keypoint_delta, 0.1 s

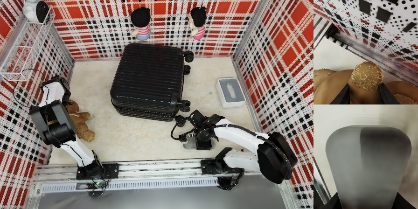R 219 904 293, 0 100 0, -1 0 100, 60. L -513 810 386, -50 81 -31, -52 0 86, 39. Camera 930, 0 86 50, 100 1 0

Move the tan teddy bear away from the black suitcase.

R502506499505499503503500490 L500500500503500495497500505
